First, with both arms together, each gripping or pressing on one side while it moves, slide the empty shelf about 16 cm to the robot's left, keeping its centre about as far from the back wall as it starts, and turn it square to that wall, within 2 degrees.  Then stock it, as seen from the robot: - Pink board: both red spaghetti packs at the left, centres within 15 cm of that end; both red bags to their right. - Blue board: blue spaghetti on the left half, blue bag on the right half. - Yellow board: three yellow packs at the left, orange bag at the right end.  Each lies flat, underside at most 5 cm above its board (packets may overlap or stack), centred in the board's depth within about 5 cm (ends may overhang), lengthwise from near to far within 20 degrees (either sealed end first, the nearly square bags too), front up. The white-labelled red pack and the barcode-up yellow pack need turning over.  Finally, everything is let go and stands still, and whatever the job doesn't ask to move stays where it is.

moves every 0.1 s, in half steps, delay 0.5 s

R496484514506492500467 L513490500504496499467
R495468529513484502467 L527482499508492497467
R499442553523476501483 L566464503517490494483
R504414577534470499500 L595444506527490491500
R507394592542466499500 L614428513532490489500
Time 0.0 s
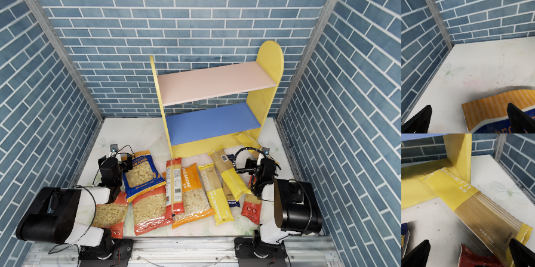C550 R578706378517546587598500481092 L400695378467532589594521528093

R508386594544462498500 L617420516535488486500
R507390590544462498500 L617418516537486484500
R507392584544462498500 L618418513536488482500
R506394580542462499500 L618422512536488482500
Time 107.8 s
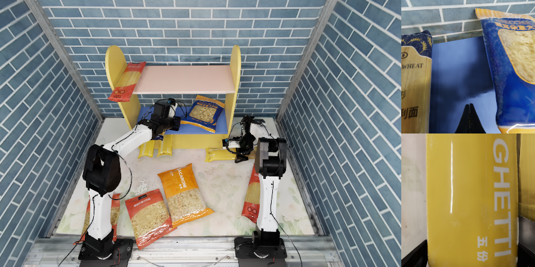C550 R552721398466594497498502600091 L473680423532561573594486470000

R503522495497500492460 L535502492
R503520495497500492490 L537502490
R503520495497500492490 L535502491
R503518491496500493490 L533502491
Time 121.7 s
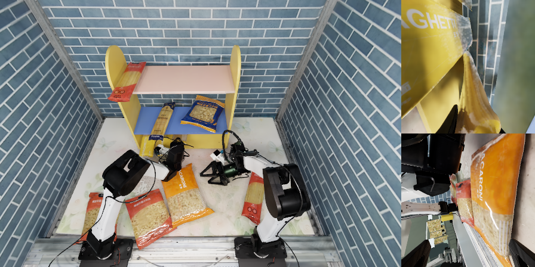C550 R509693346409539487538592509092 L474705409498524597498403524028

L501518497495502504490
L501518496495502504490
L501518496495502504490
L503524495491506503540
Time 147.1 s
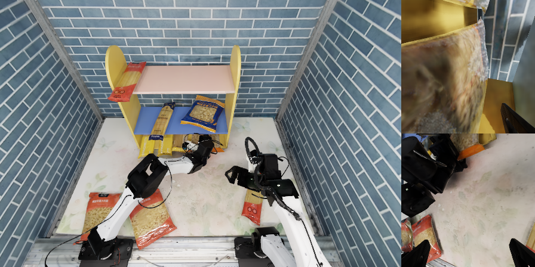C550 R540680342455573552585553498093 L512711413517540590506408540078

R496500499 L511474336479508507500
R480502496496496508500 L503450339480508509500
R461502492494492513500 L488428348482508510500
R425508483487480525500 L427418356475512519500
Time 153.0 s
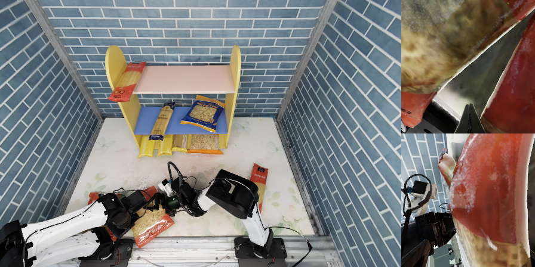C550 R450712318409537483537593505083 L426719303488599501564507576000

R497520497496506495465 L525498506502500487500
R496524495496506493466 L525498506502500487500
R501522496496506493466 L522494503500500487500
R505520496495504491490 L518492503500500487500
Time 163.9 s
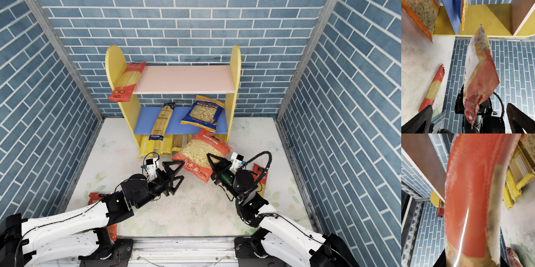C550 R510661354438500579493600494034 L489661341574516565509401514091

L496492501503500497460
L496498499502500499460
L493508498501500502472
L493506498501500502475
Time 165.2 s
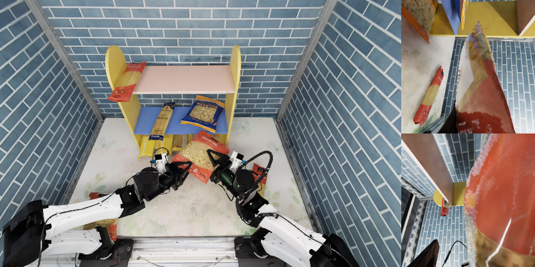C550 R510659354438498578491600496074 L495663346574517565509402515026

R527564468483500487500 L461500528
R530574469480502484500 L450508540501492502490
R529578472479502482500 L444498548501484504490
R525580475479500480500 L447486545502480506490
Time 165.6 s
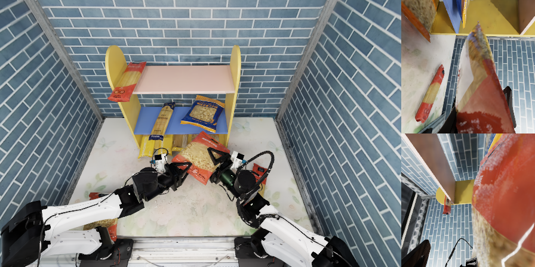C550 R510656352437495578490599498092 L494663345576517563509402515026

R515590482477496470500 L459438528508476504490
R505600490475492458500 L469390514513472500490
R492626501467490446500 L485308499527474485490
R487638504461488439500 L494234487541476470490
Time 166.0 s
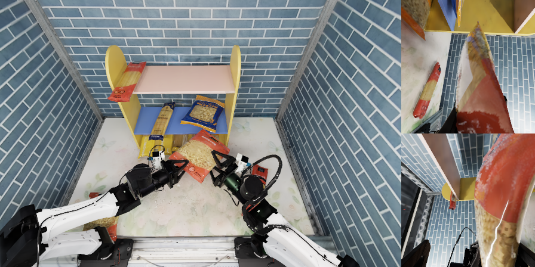C550 R513653347436491576488599501092 L491660347579514560506401514025

R488640502461486439500 L494204481548478461490
R489642499460486437500 L485212480544476462490
R486648496460486437500 L482250491537474467490
R484650495462484435500 L484284501530474471490
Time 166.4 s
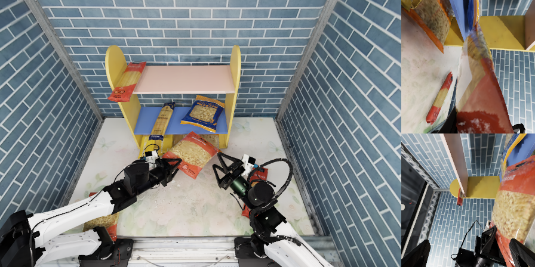C550 R517648342436486575490599509092 L484664350570527566516404523025

R483654493463482432500 L494324527525474475490
R480656490464480430500 L504356545521474480490
R476658485465476427500 L514386567518474484490
R475660481467474427500 L519400582515474482490
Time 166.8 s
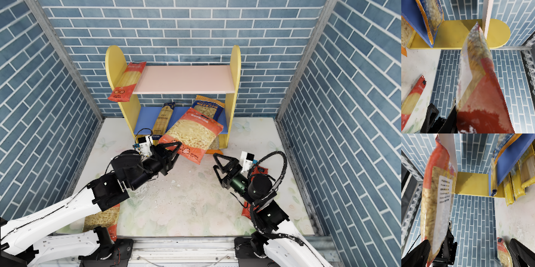C550 R516651343431499572508599509092 L486629347567508573505400507025

R475662475467472425500 L517410602515472482490
R477660470467472425500 L515416615515470480490
R485656467466476429500 L514420620515470482490
R493646466468478435500 L518422618515470482490
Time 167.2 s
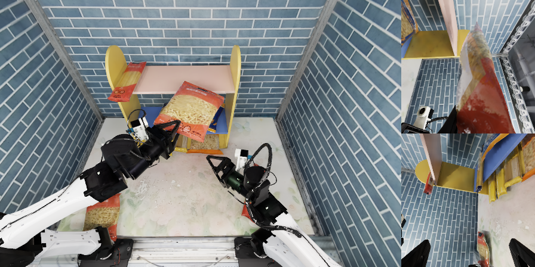C550 R513657344429516568530595508092 L489608351560498580499400499025

R508638468467486444500 L518432612513476483490
R516628467467492452500 L519442608513480483490
R525614467466496461500 L512462599510486486490
R527604466468498466500 L510476594508490487490
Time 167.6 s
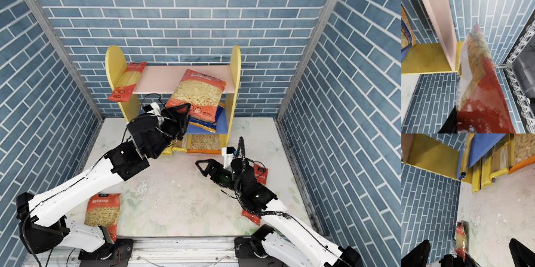C550 R505667345427537558552585512092 L495606369549500587501400499025

R527598468467500471500 L506490580504494488490
R529598467467502471500 L507494571504498486490
R529598467467502471500 L508492550504500486490
R529598467468502473500 L510494537504500486490
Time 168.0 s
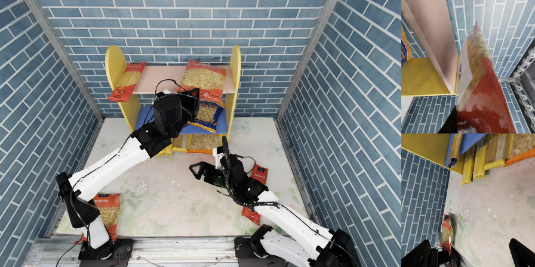C550 R501672345429548552562577516092 L502607389539502592503400501025

R527592466470500474500 L510508524501500491490
R525580467473500477500 L513522519498498494490
R523568469477500480500 L512522517
R520552477480500485500 L512524517
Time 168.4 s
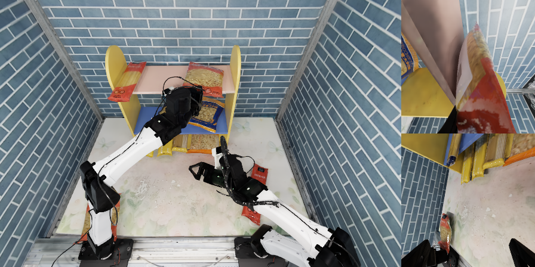C550 R501673345429549551564575516092 L504615404535508594506400506025

R515536482486500490500 L509522516
R509522489491500492500 L509522514
R506512494494500496500 L509522514
R503504497 L509522514
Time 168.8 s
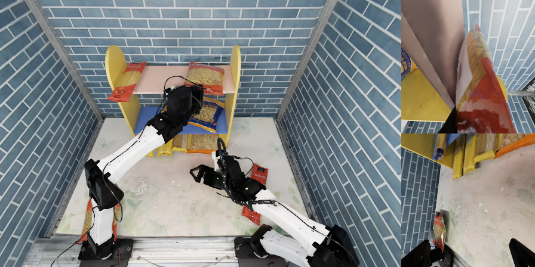C550 R503679343433556548568572511092 L504616406535507593502400507025

L509522514
L509522514
R499496503 L508520512
R499496503 L505518509
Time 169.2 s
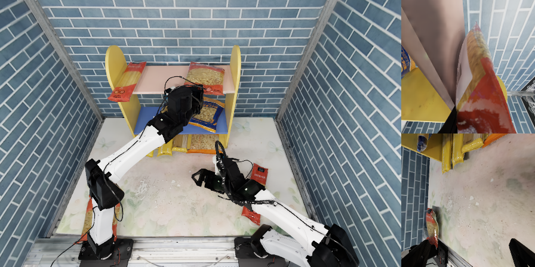C550 R505684341436563544572569506092 L504616406535507593502400507025

R499496503 L502516506
R499496503 L501516504495500504490
R499496503 L501516504495500504490
R499496503 L501516502495500504490
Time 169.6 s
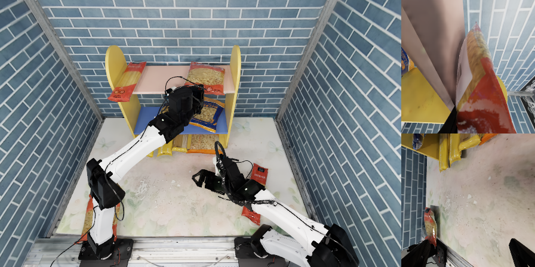C550 R505685340437564543573568505092 L505617407535506594501400506025

R498496501 L501514502
R498496501 L501514502
R498496501 L501514502
R499496503 L501514502
R499496503 L501514502
R499496503 L501514502
R498496501 L501512502
R498496501 L501512502
R498496501 L501512502
L501512502
L500512500
L500512500497500503540
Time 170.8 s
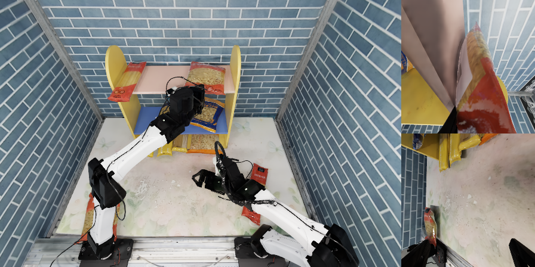C550 R505685340437564543573568505092 L506617408535505594500400505025

L501512502497500503540
L501516502497500503540
L501546504489500510513
L501550504487500511507
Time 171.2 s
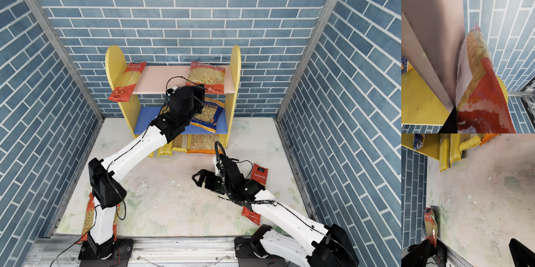C550 R505685340436564543573569505092 L506617408535505594500400506025

L504556505485500513500
L504556505485500513500
L504556505485500513500
R498498501 L504556505485500513500
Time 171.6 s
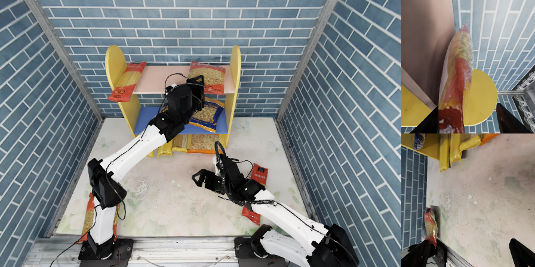C550 R505685340436564543573569506092 L505612408535500594496400501069

L504556505485500513500
R490496501499500504500 L504558505485500513500
R480494498 L504562505485500513500
R462496494497498509500 L503568497484498516500
R448500488495496510500 L504574486484498516500
R441502488494498513500 L501578460482498516500
R437500487494498513500 L499578435483496518500
R436498490494498513500 L499570414483496518500
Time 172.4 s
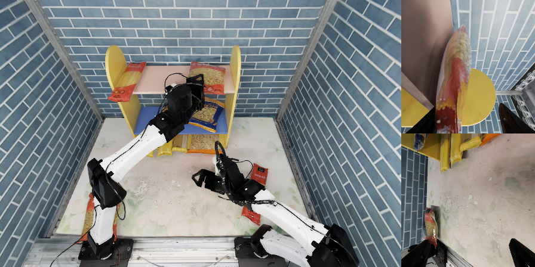C550 R505685340436563544572569506092 L505611408535499594495400501072

R436498490494498513500 L491492389
R436494492494498515500 L484500370499502509500
R434492492494498515500 L475486367503504508500
R434492492494498515500 L426488396502508520500
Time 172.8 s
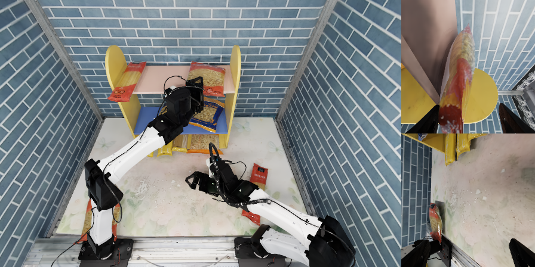C550 R497685337432562539569572507092 L505618406534505594499400506073

R432492491494498515500 L383498427500514532500
R433492489494498515500 L349520457498516545500
R431492489492498515500 L340540475495518554500
R431494489492498515500 L351556476492522559500
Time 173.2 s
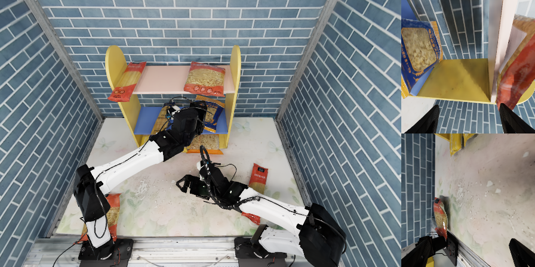C550 R487687334427560533566575507092 L506635390533521592513402517074

R431494489492498515500 L364566471491526562500
R432494487492496515500 L373564460490530558500
R432494487492496515500 L379562454490532554500
R432494485492496515500 L387550438492536547460
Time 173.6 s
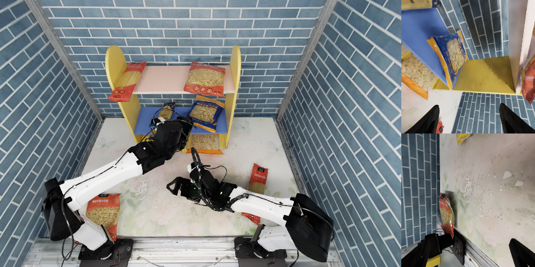C550 R477688331423558528561579507092 L487644380530537588535410526074

R431496483492494515500 L394544428492540540460
R430496481492494513500 L404534414494544534460
R430496481492494513500 L412530405494546527465
R430496481492494513500 L415526397494548525474
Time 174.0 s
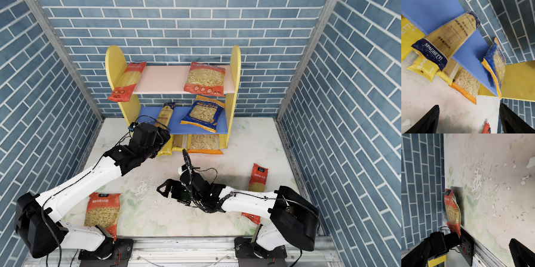C550 R468689329420555523557582506092 L460662376520559579563431536074

R432498480492494513500 L419528394494550525500
R432500478490492514500 L419530396496552527500
R431500476490492514500 L422534397496554527500
R431500476490492514500 L420536400497556528500
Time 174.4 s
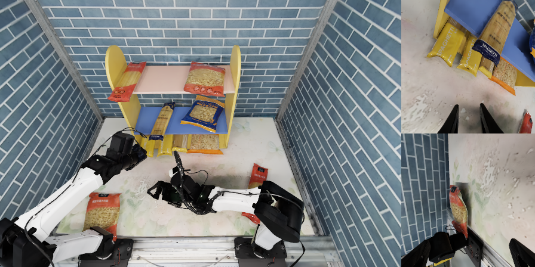C550 R458690326416551519553585505092 L438674364515573567580451535015

R430500475490490514500 L422536404498558532500
R430500475490490514500 L420540406499560536500
R432502474490490514500 L417544409498562539500
R434502473489490512500 L412548411497560541500
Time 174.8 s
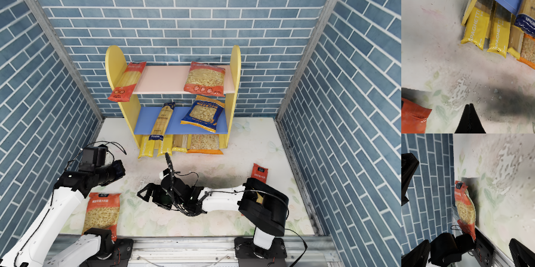C550 R448691324413548515549587503092 L419681347515581556589464529000

R434504473489490512500 L408550414495560542500
R437506475491492511500 L415548427494556538500
R441512475490492509500 L421544440494550534500
R457518478491494505500 L444528466499540528500
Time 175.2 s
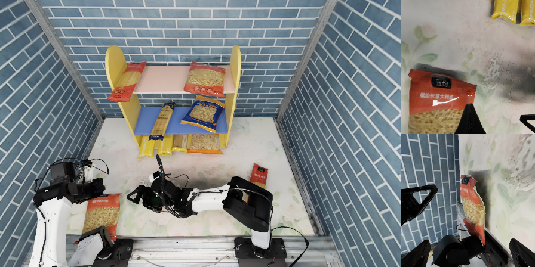C550 R437692321410543510544590502092 L401688330511588546595477521000

R471520482492494503500 L460518482501528523500
R484514489494496502500 L474506498505520522500
R489508491 L480502504506514517500
R491504492 L483502506505510515500
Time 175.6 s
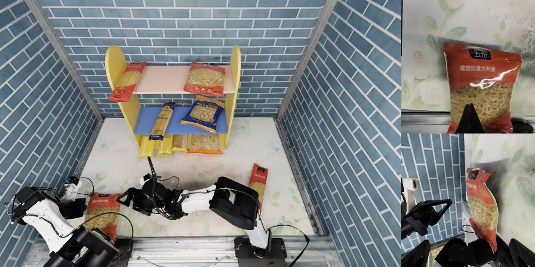C550 R427693318408539505539592500092 L385697315507593536599489510000

R493504492 L485500507505508515500
R493504492 L485500507505508515500
R494506494 L485500507505506515500
R496504495 L487498506504506511500
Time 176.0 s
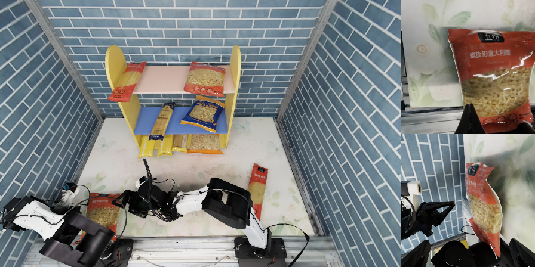C550 R424696316408538502538592498092 L381700310507594533600492500000

L491498505505504509500
L495498504
hold
hold
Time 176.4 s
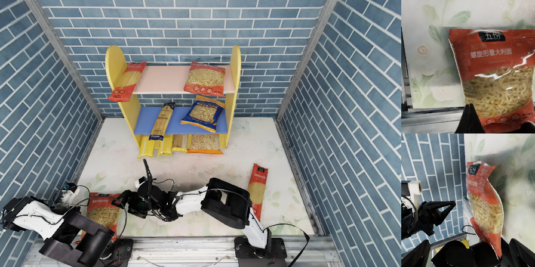C550 R423696316407537501537593498092 L380700311506594534600494498000

hold
hold
R491504505503502501500 L496514506504508501500
R482508510504502505500 L490526509510518505500
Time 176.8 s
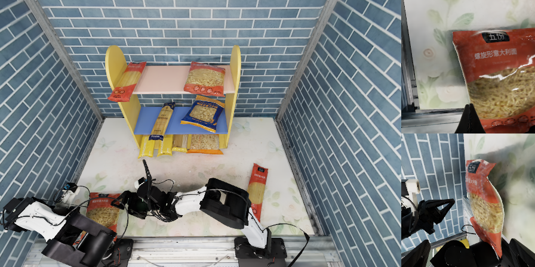C550 R423696315407537501537593497092 L379700311503594535600499495000

R471536514504502505500 L485554511514528504500
R466560518501504504500 L479570513516536505500
R473572509500504500500 L479572513514530504500
R483566499 L481564513512524504500
R483540493502504499500 L483546512511514507500
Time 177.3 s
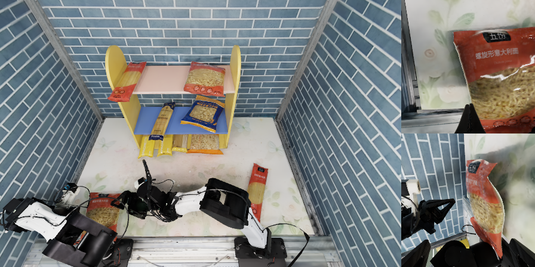C550 R422696315407537501537593498092 L378701311502593535600500494000

R477520495 L489538510508506504500
R470504504 L498526507
R469506508 L503518508503502497500
R466506513 L504508507
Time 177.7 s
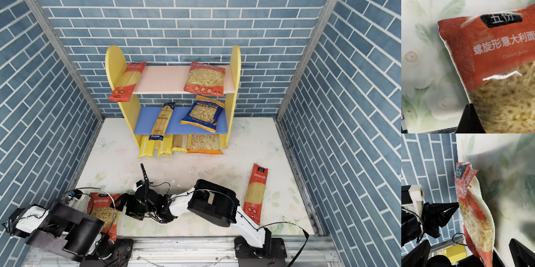C550 R418707316407537500537593497092 L378713311510592538598497482000

R468508511501504496500 L508504506503500495500
R469514508499504492500 L508500506503500495500
R473522507499504490500 L510500505503500495500
R470520506499504492500 L512500504502500493500
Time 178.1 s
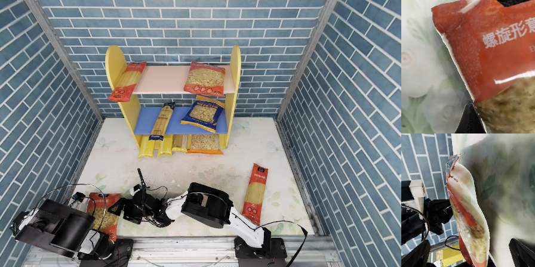C550 R413711314407536500536593498092 L376719311509591540598500478000

R468512504500504494500 L514500504502500493500
R465506503501504496500 L513500502501500491500
R465506501 L521500499500500487500
R464508499 L530500496501500483500
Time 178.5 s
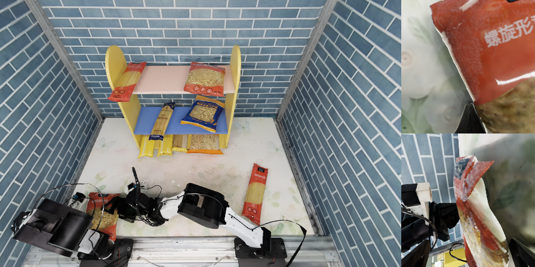C550 R407710315406534500534594499092 L375720312508591540597502478000

R463508496 L537502496500502481500
R470510493 L545504496499502479500
R477514489 L553508495498502475500
R487514485 L561510493497502472500
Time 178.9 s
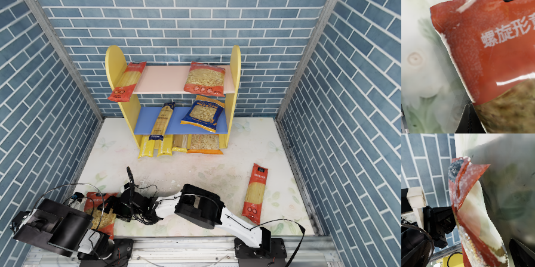C550 R402711316407537500537593498092 L372720312503591541597506478000

R491514484 L563510492497502472500
R491516484500500500460 L565510493496504470500
R491520484500500500460 L565510491496502470500
R488508483501500504460 L565510491496502470500
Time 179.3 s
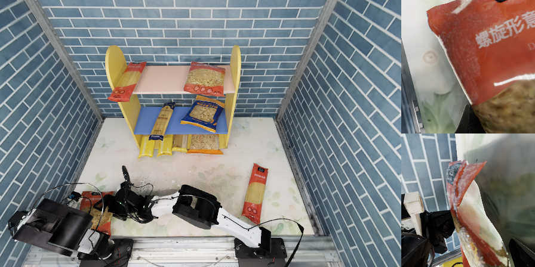C550 R398711318407537501537593498092 L368719313498591542597511479000

R486492484501500508460 L568510490496502470500
R485490482501498508460 L569510492496502470500
R485492482501498510460 L569510492496502470500
R485494482501498510460 L569510492496504470500
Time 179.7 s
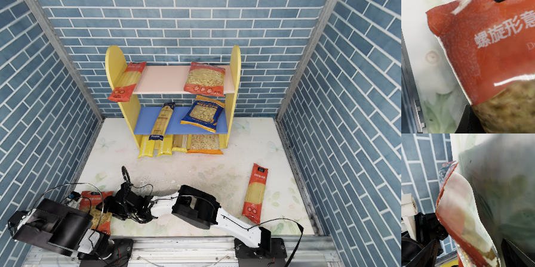C550 R398714318408540502540592497064 L368718313497591542597512479000

R485498482501498508460 L568510490496504470500
R490498482501498508490 L566508491496504470500
R492496482500498506490 L565506491496504470500
R497492484500498506490 L562498490496502468500
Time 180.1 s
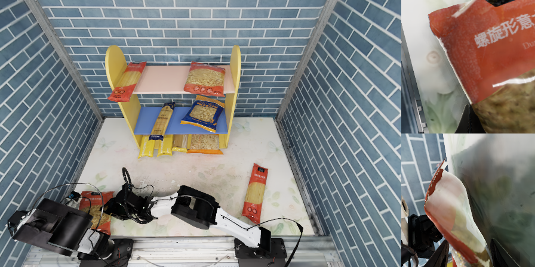C550 R399716318409541502541591496047 L367718313497590543597513479000

R499486485500498506490 L560492491495502466500
R502474499 L559464495494502464500
R503464514499496504490 L559438499494502464500
R502444533 L553398508496502468500
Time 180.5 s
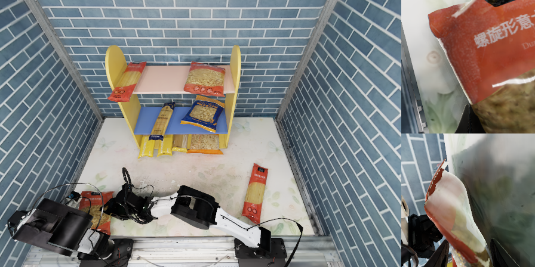C550 R398716318409541502541591497047 L367718313497590543597513479000

R502426550 L545368515498502473500
R500402557 L513352519499498490500
R500378563502502506490 L497354522
R498370558506504511490 L499398515499498498500
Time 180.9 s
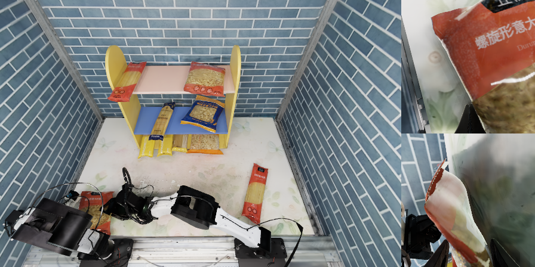C550 R399716318409541502541591497047 L368715313501591542597509479000

R496364546508504516490 L497436511500498500500
R494368532507502521490 L499472504
R491370524508502523490 L493486504
R489372523508502525490 L487488506
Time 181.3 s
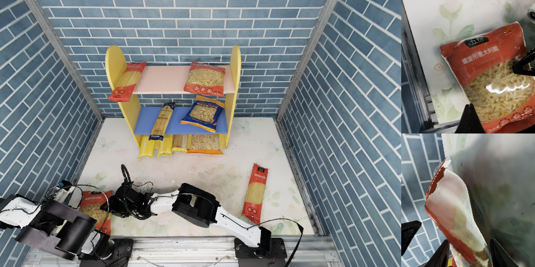C550 R399715321410544498544590496046 L371696316511591541597499477000

R489372523508502525490 L484488508501498508500
R489372523508502525490 L482488508501498508500
R489370523508502525490 L479488507501498510500
R488374521508502525490 L480490504501500508500
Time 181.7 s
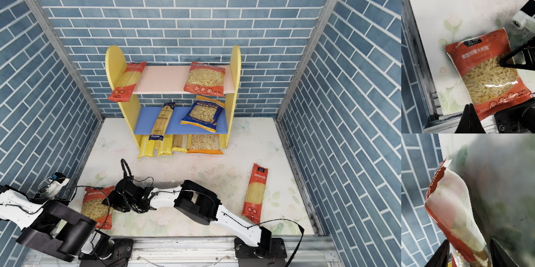C550 R400714325412548499548588494046 L373687317513590541597496477000

R485382520508500525490 L484494503500500506500
R485400511508500523460 L490498501
R488432502506498517460 L494500500
R492472494503498509460 L496500499
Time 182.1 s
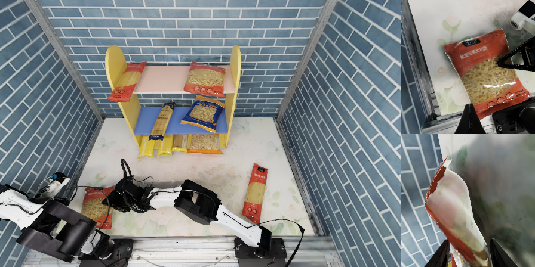C550 R400714325412548499548587494046 L373686317514590540597495477000

R496502493 L496500499
R498518494
R498520494
R499520496
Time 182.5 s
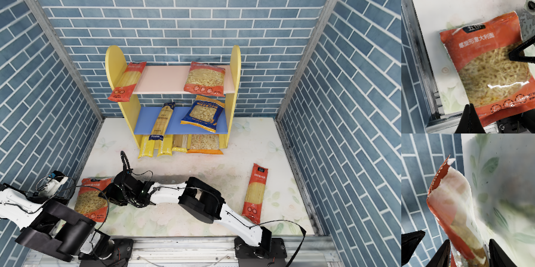C550 R399700329409541502541591496044 L372685318512590541597497478000

R499520498
R500520500
R500520500
R502522499
R502522499
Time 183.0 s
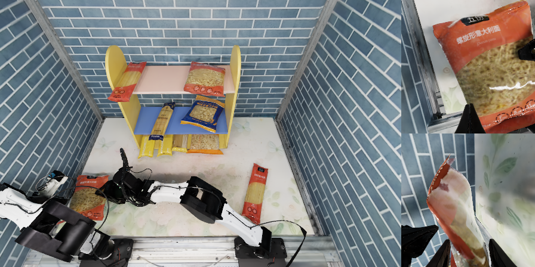C550 R398696329407538502538593497044 L371685318511591541597498478000

R502522499
R502522499
R503522501
R502520499
